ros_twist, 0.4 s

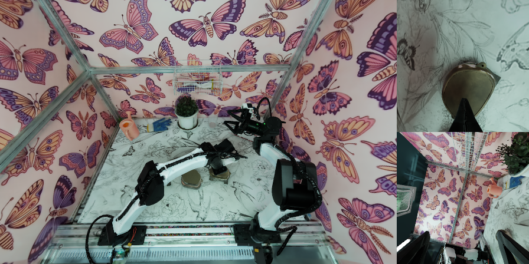R 421 -189 328, 38 92 12, 24 3 -97, 95. L 287 -163 78, 16 -30 -94, -96 -27 -8, 0. Camera -49 -48 798, 64 0 -77, -1 -100 -1

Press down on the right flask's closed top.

right_twist: {linear: {x: 0.000, y: 0.000, z: 0.000}, angular: {x: 0.00, y: 0.00, z: 0.00}}
right_gripper: {position: 0.095}
left_twist: {linear: {x: -0.002, y: -0.001, z: -0.001}, angular: {x: 0.00, y: 0.00, z: 0.00}}
left_gripper: {position: 0.000}
